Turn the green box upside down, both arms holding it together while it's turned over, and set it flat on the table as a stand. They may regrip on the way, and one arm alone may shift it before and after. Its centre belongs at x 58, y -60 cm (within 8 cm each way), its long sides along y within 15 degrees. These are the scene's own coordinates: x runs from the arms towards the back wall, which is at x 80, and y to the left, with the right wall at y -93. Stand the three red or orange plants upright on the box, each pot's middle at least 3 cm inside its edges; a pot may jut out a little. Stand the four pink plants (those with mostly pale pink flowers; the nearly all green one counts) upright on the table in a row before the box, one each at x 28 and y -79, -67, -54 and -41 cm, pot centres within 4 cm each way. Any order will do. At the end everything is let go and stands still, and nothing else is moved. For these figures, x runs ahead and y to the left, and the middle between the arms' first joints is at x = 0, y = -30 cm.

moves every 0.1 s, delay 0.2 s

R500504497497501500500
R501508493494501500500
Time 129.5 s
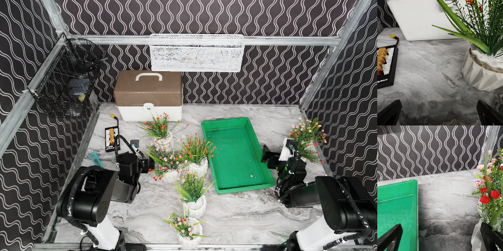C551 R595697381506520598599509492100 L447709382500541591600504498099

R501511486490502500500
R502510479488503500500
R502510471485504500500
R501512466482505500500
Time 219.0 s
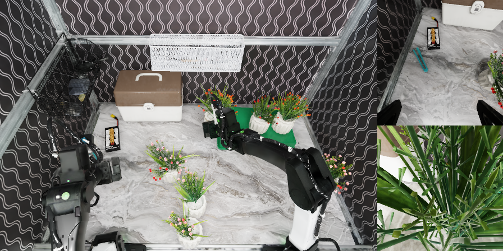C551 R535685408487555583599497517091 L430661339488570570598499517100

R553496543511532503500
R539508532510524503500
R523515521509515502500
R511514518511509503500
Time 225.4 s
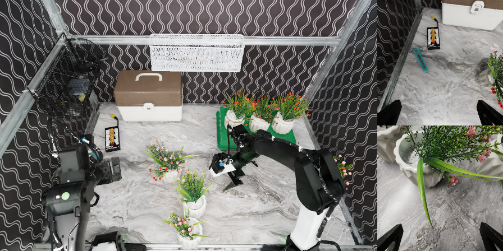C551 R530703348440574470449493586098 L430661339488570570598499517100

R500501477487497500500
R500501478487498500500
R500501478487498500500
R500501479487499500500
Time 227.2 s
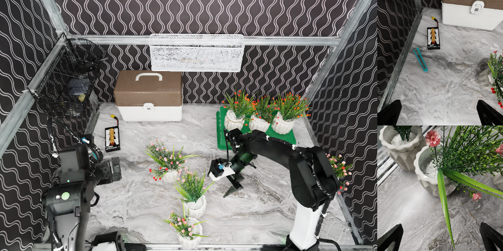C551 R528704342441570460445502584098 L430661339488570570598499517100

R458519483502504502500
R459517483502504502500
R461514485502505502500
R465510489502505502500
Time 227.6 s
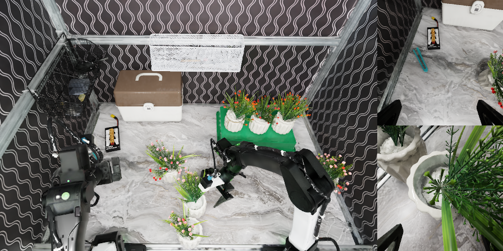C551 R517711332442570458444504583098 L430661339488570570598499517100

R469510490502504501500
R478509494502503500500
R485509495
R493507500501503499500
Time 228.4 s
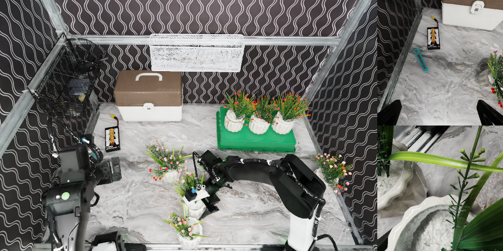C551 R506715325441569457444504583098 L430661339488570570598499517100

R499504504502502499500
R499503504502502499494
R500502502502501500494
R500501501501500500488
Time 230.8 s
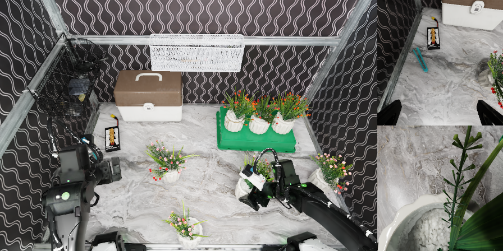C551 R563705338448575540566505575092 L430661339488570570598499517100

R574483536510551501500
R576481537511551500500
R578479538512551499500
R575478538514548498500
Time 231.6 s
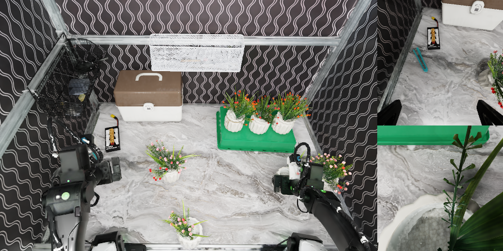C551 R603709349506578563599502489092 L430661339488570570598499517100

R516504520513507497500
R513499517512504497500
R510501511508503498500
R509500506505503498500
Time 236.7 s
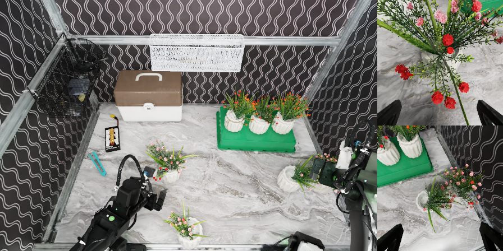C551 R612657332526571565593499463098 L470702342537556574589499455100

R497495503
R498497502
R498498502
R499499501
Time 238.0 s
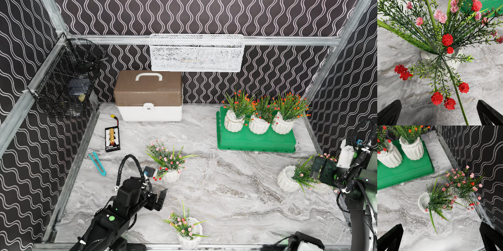C551 R612656333525570566593501463098 L470702342537556574589499455100

L516500531506499497500
L517500536507499497500
L519498538507499496500
L520494541509500496500
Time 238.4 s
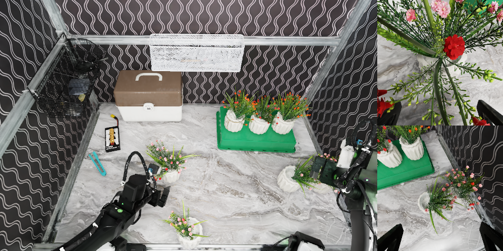C551 R612656333525570566593501463098 L473709348536560571589499455100

L522487544510500495500
L522485546510499495500
L521488543509499496500
L519491540507499497500
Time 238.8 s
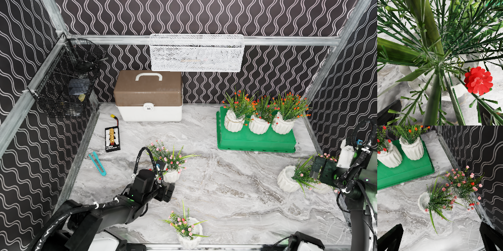C551 R612656333525570566593501463098 L477716356536562570589499455100

L515493532505499497500
L512493526504500498500
L508491518504500498500
L506491512504500498500
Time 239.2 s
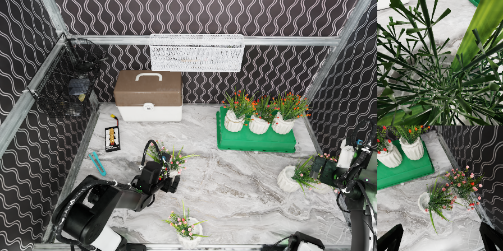C551 R612656333525570566593501463098 L481718365536560571589499455100

L505491509504500498500
L504492508503500499500
L503493507
L503494507
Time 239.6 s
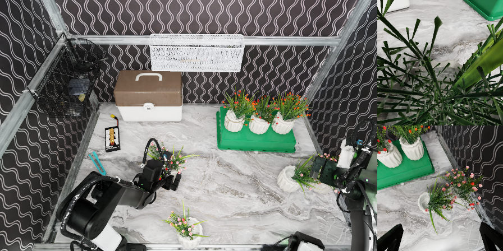C551 R612656333526570567593501463098 L482717366537559572589499455100

L503494506502500499494
L502496504501500500494
L501498502501500500488
L500498501501499500488
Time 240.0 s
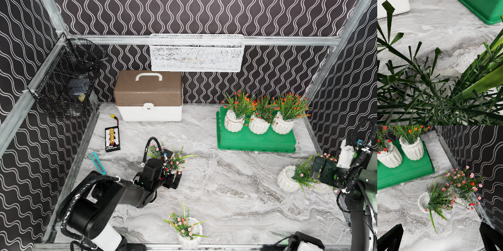C551 R612656333526570567593501463098 L483716367537558572589499455095

L499499501500499500488
L499499501500499500494
L498499498498499501494
L497499496496499502494
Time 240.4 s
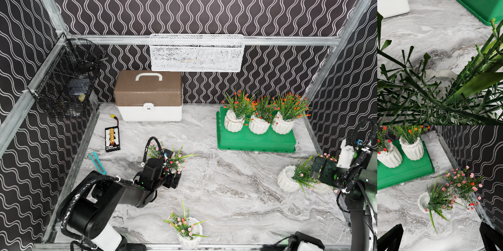C551 R612656333526570567593501463098 L483716367537558573589499455092

L496488495496499502504
L496477494496499502500
L516461495499502501500
L538447499503505499500
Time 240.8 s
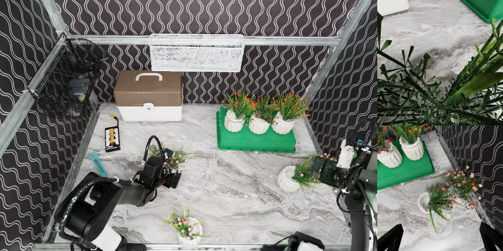C551 R612656333526570567593501463098 L482715366536562570589499455092

L564453499504510497500
L575467495504512496500
L577484492501512498500
L577494491499512500500
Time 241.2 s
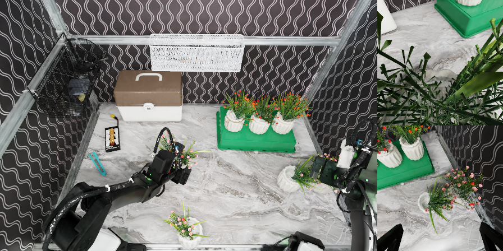C551 R612656333526570567593501463098 L501700365546558567583500444092

L577493492499513500500
L579486493501513498500
L580484493502513497500
L581486492501514498500
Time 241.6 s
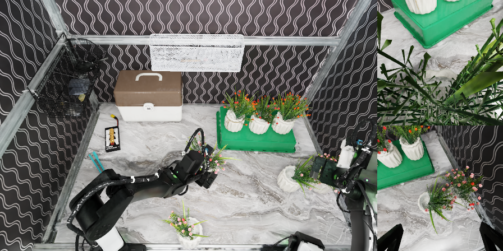C551 R612656333526570567593501463098 L527701361555561556571501430092

L581488491500514498500
L581488490500515499500
L579488489501515498500
L578487489501516497500
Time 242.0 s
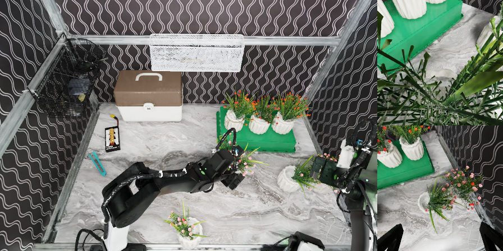C551 R612656333526570567593501463098 L554700359563561548560500420092

L561498492502512496500
L546509495502509496500
L524522497502505497500
L515525500502503496500
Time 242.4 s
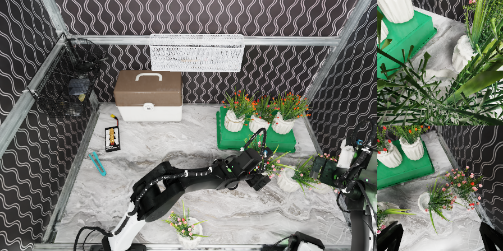C551 R612656333526570567593501463098 L576701356570559539549500413092

L510522502502502494500
L508519501503502493500
L506517500502502494500
L504514500502501496500
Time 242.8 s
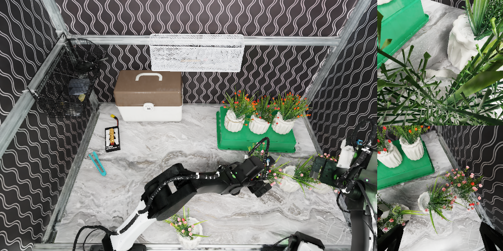C551 R612656333526570567593501463098 L578713355570561537547500412092

L504504500502501496500
L502504499
L501504499
L500504499
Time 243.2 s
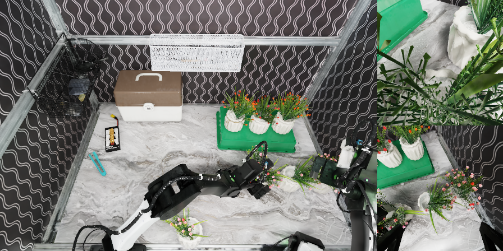C551 R612656333526570567593501463098 L579716355571559538547500412092

L500504499
L500504498
L500503498
L500503499
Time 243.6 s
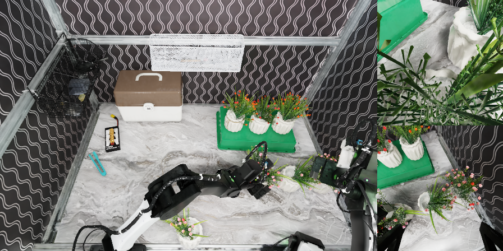C551 R612656333526570567593501463098 L579716355572558538547500412092

L499504499
L499504499
L499504499
L499504498
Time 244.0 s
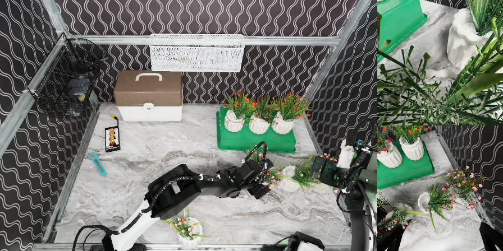C551 R612656333526570567593501463098 L579716355573557538547500412092

L499504498
L499504499499500501514
L498503499499500501509
L499502499499500501507
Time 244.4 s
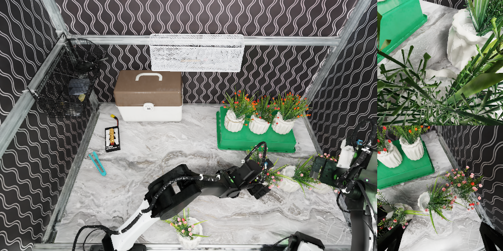C551 R612656333526570567593501463098 L579716355573557538547500411094

hold
L495498498
L491495496
L480488490
L472475486501500498500
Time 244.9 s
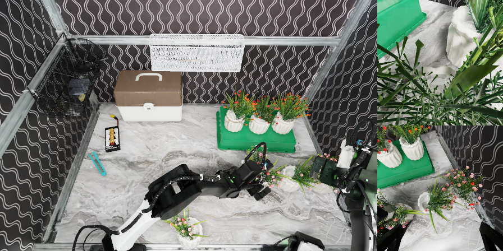C551 R612656333526570567593501463098 L578718354572559537546500411099

L460456480502500496500
L454443476503500494500
L449440469503501495500
L448442464502502497500
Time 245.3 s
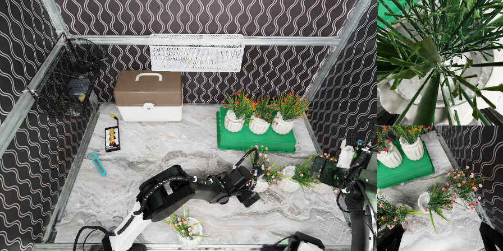C551 R612656333526570567593501463098 L563718346568564535546500411099

L450445458501504500500
L450449453499506503500
L451452447498508505500
L449457444497509507500
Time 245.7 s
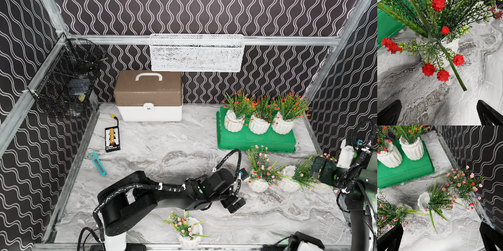C551 R612656333525570566593501463098 L546701335571562534544500410099

L445463444497509509500
L440468444497510510500
L431482447497512511500
L425493450497513511500
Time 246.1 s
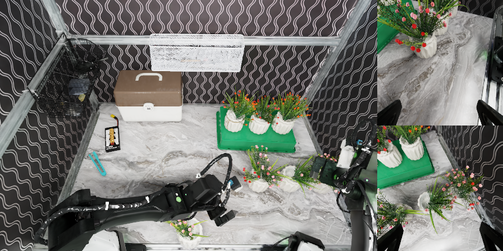C551 R612656333525570566593501463098 L533684318574562527534500406099

L418511456497514511500
L417522460496516511500
L417532466496516510500
L419536471496516509500
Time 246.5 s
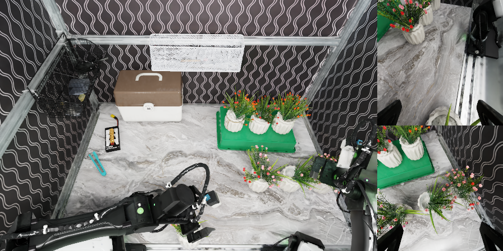C551 R612656333525570566593501463098 L511681304574565516521500402099

L431532475497514507500
L442527476497513505500
L460519479497511504500
L470515483498508503500
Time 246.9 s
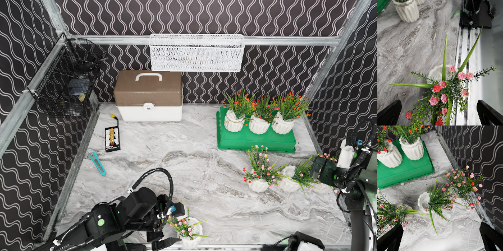C551 R612656333525570566593501463098 L489689301572568512515501401099

L482509485498507502500
L488505489498504501500
L492503490498503500500
L495501491498503500500
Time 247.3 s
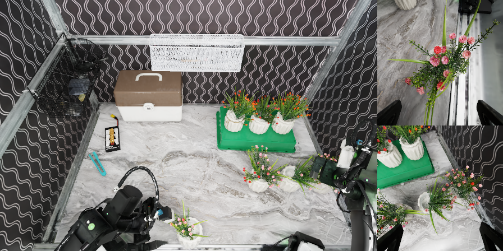C551 R612656333525570567593501463098 L482692301570570510513501401099

L497501491498503499500
L497500492
L497500492
L497501492
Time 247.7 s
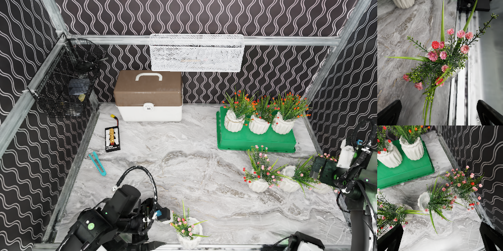C551 R612656333526570567593501463098 L482692300571570509512501401099

L498500493
L499500495
L499501498
hold
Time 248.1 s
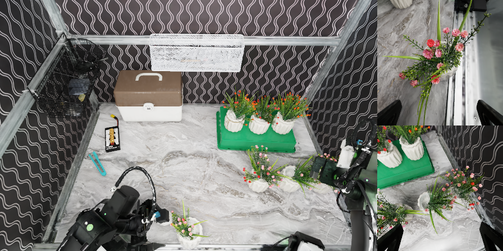C551 R612656333526570567593501463098 L481693298571570507511500401099

hold
hold
hold
hold
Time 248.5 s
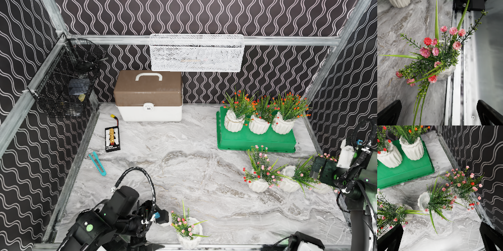C551 R612656333526570567593501463098 L481693298571570507510499401099

L504501505502497499500
L508502509503496499500
L516509514504494497500
L523513518505493496500
L529521518505493496500
L534522519505493495500
